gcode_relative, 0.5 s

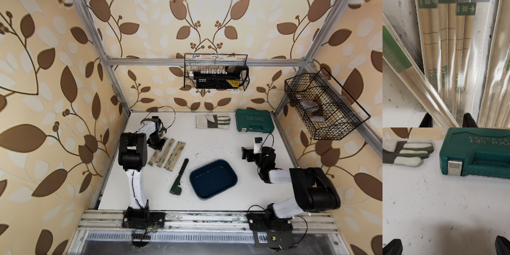R 374 -280 72, 90 8 -43, 9 -100 0, 90. L 395 289 20, -2 0 -100, -35 -94 0, 28. Camera -135 67 883, 64 1 -77, 1 -100 -1

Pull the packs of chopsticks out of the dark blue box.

T2 G91 G1 X-0.1 Y-0.1 Z-0.3 A-0.2 B0.1 C0.0 S39.0
